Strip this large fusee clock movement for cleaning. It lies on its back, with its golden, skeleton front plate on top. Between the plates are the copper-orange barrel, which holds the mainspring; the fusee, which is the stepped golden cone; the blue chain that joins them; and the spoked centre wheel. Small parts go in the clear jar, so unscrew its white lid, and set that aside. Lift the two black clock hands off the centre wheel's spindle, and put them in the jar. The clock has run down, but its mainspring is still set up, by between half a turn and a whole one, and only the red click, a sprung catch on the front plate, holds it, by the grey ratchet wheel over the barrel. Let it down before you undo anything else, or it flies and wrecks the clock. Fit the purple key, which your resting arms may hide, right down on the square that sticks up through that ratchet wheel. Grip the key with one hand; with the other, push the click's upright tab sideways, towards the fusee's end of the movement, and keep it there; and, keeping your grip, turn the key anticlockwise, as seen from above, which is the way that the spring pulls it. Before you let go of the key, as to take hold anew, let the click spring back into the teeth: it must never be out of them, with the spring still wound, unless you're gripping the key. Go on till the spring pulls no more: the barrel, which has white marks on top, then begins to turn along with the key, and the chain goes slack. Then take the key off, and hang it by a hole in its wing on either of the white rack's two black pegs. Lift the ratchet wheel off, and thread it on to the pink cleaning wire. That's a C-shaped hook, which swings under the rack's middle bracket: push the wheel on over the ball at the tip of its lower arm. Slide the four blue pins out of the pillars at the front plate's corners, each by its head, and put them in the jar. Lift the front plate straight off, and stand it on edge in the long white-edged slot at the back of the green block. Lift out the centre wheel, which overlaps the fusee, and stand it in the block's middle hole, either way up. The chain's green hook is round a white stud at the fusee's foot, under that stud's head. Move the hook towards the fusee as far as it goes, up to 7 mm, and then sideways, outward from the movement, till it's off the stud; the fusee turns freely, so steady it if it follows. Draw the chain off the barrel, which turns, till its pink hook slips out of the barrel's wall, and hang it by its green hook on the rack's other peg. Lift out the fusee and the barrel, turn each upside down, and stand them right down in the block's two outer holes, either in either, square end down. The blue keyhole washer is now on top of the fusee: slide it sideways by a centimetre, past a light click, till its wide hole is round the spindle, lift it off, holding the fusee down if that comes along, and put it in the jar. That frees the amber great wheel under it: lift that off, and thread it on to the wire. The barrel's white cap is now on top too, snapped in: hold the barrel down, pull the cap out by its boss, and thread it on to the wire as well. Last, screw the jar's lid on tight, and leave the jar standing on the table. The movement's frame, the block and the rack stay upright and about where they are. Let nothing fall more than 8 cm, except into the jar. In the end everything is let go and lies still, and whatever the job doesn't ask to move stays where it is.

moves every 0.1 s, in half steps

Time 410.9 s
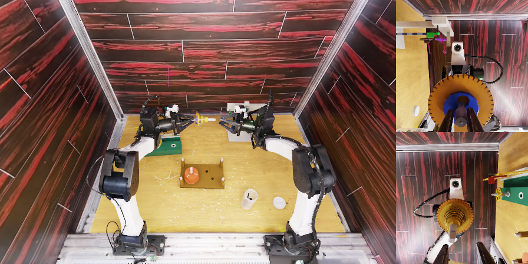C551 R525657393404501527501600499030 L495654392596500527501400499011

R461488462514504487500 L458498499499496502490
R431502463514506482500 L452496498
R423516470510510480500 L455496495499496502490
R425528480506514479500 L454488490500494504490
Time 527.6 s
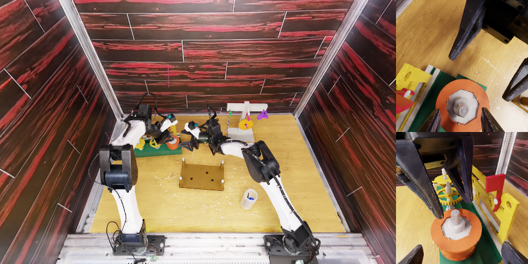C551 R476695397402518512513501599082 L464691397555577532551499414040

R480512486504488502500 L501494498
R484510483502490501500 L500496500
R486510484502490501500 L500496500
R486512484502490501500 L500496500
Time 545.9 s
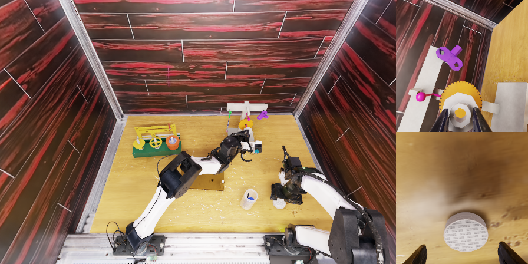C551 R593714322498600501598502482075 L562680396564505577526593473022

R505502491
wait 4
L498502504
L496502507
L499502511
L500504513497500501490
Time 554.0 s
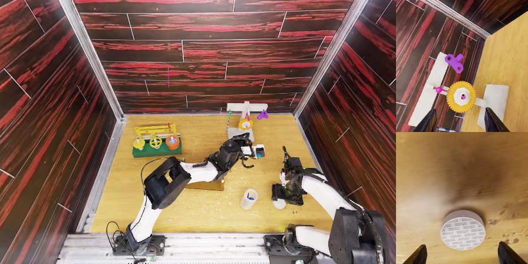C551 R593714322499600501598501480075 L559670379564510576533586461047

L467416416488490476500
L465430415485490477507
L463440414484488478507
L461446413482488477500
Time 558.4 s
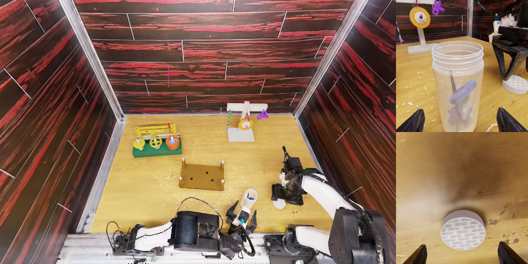C551 R593714322499600500598501481075 L552707315551505586586500449073

L492498494
L492500498
L493500501
L493500501
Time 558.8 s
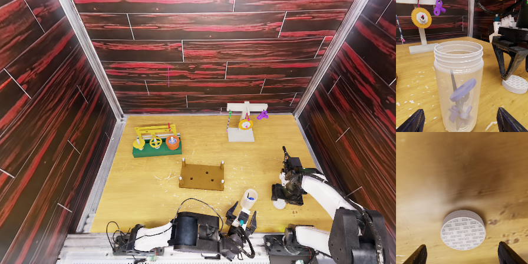C551 R593714322499600500598501481075 L551707314550505586586500450073

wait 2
L501496498
L503496499
L503496499
L503496499
L503496499
L503496499
L503496499
L503496499
R501502498 L503498504
R502504501 L504498509
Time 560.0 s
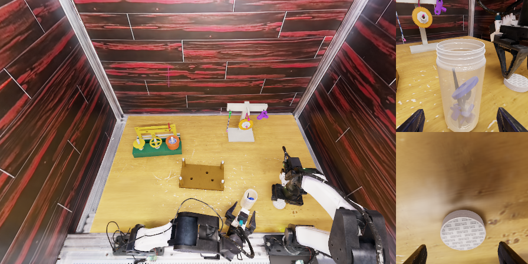C551 R593714322499600500598501481075 L551707314550505586587501450073

R502510501 L509500518
R504514502 L514504525
R504518502 L519506532501500498495
R503518504 L521510538500500500495
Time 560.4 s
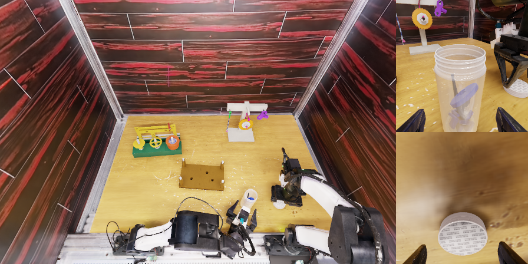C551 R593716321499600499598501481075 L552706316550504587587498450070

R502516505 L518518534
R504510506 L512524524501502507500
R504508506 L512530520501502507500
R504508506 L512530520501502507500
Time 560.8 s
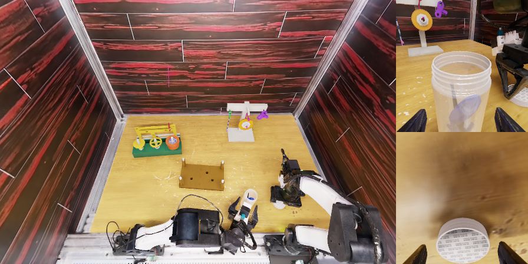C551 R593718321499600500598501481075 L554706319549503587587497451069

R503510504 L513530522501502507500
R503510504 L511526523501502507500
R503508504 L509524522501502507500
R503506504 L508526520501502507500
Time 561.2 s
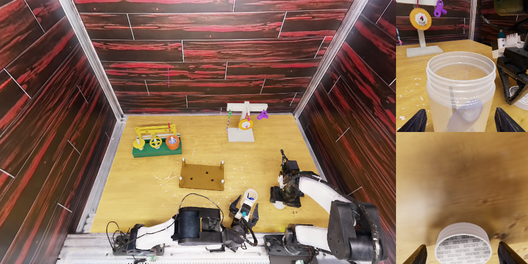C551 R593720321499600500598501481075 L555706321549503587587497451069

R503504504 L508526515500502509500
R503502504 L505526512500502509500
L503524511500502509500
L503524511501500507500
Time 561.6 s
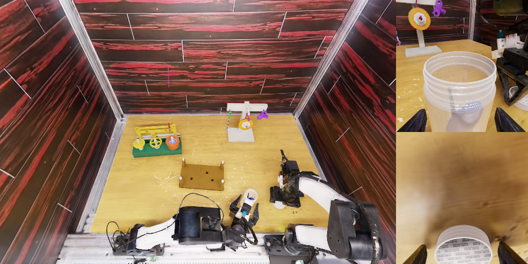C551 R593720322499600500598501481075 L556706322550503587587497450069

L503524511501500507500
L502522510501500507500
L500514504501500507500
L499506502
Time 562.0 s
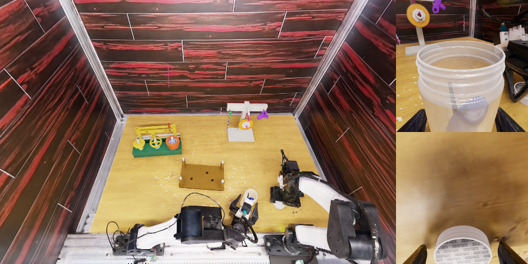C551 R593720322499600500598501481075 L556709323550504587587500450069

hold
hold
hold
R500498500500500500460 L500500500500500500460
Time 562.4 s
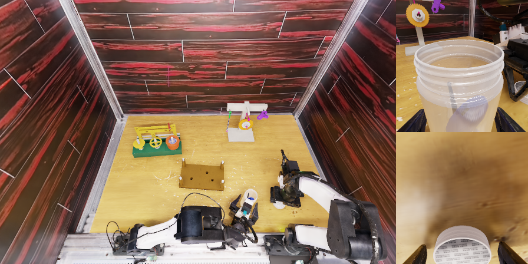C551 R593720322499600500598501481065 L556709323550504587587501450062

R500498500500500500460 L500500500500500500460
R500498500500500500460 L500500500498500499460
R500498500500500500460 L500500500499500497460
R500498500500500500460 L500500500499500497460
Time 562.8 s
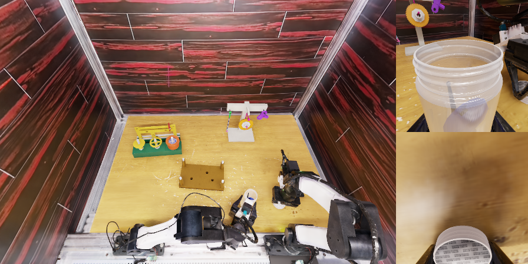C551 R593720322499600500598501481055 L556709323550504587587501450055

R500494500
R500488500 L500502500
R499472502 L500504500
R498456504 L500504500
R488430510 L500506500
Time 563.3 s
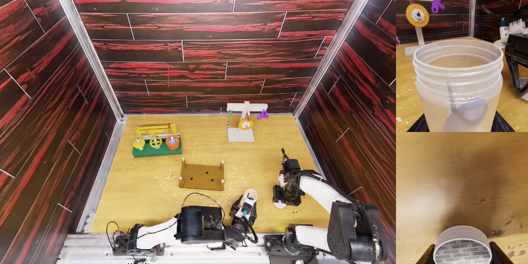C551 R593717322499600500598501481055 L556709323550504587587500450055

R478416507 L498506499
R482436500 L498506499
R471440494 L498506499
R464438491494504499490 L498506499
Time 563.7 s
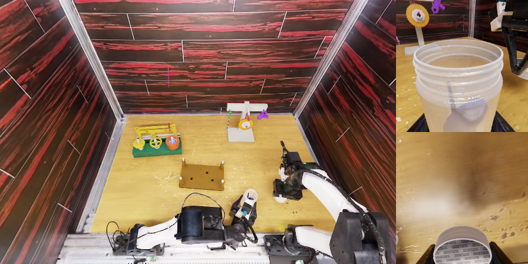C551 R590706325499600502599501483055 L556709323550504587587500450055

R458430499 L498506499
R456424502 L498506499
R455426495496508500490 L498506499
R453426491494508499490 L500506500
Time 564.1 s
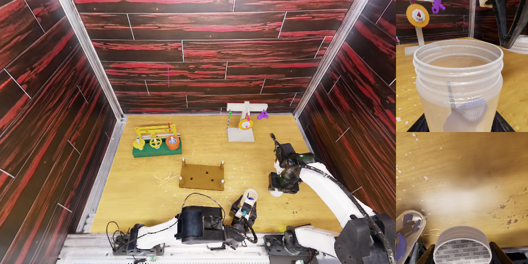C551 R582694327498600504599502485055 L556709323550504587587499450055

R447430489494508499490 L500506500
R440436485492508498490 L500506500
R442444482492510498490 L500506500
R435458478492510498490 L500506500
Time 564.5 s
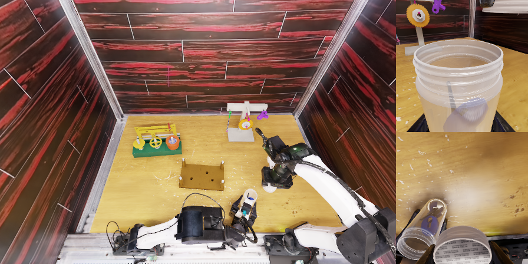C551 R572684327498600503599502487055 L556709323550504587587499450055

R433470473495512497490 L500506500
R441482474495512497490 L500506500
R451496477496514498490 L500506500
R460506482498514499490 L500506500
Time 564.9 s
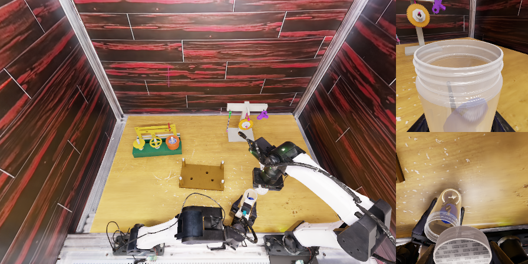C551 R563682324499600500599501486055 L556709323550503587587499450055

R463512484498510499490 L500506500
R468514488500508500490 L498506499
R474518493500508500490 L498506499
R479518494500508500490 L498506499
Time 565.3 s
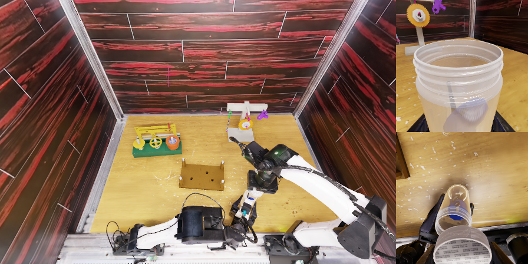C551 R558683322499600500599501484055 L556709323550503587587499450055

R481520493500506500490 L498506499
R484520492 L498504499
R486518493 L498504499
R488516494 L498504499
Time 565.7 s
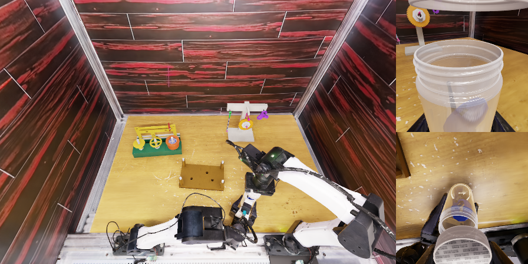C551 R556685321499600500599501483055 L556709323550503587587499450055

R487516495 L498504499
R491514495 L498504499
R493510496 L498504499
R496508495 L498504499
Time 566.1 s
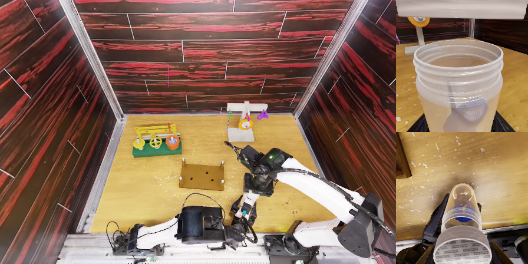C551 R555686321499600501598501483055 L556709323550503587587499450055

R497506496 L498504499
R497506496 L500504500
R497506496 L500504500
R497506496 L500504500
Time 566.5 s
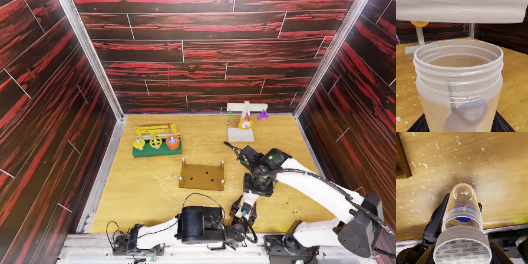C551 R555687320499600501598501482055 L556709323550503587587499450055

R499504497
hold
hold
hold
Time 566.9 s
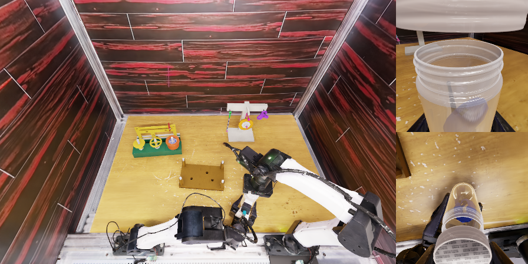C551 R555687320499600500598501482055 L556709323550503587587499450055

R500502500
R499506502
R499508502
R496510503
R496510503
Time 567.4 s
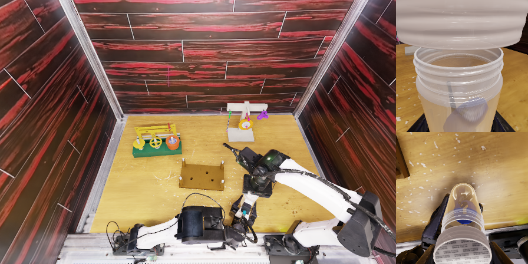C551 R555688320499600500598501482055 L556709323550503587587499450055

R496508503
R498506504
hold
hold
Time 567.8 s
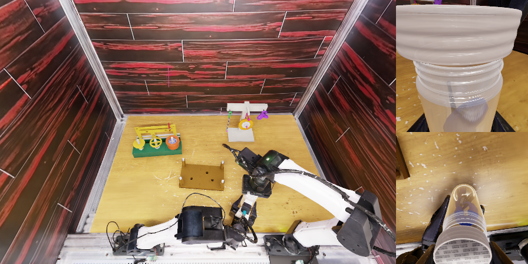C551 R554689321499600500598501482055 L556709323550503587587499450055

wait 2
R502500501
R504500502
R505500503
R505500503
R505500503
R505498503
R505498503
R504498505
R505498503
R504498502
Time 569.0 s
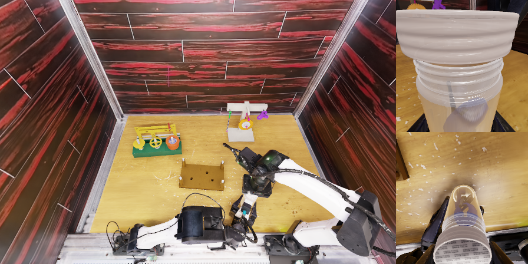C551 R555690321499600500598501482055 L556709323550503587587499450055

hold
hold
hold
R502500501
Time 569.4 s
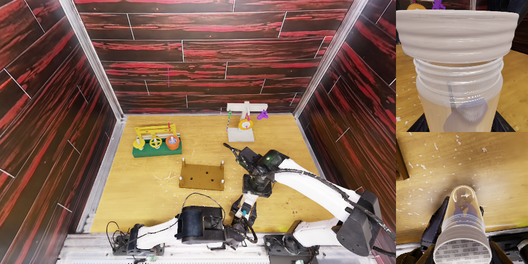C551 R555690321499600500598501482055 L556709323550503587587499450055

hold
R502504501
R502508501
R503514499
R500518500
R498514504
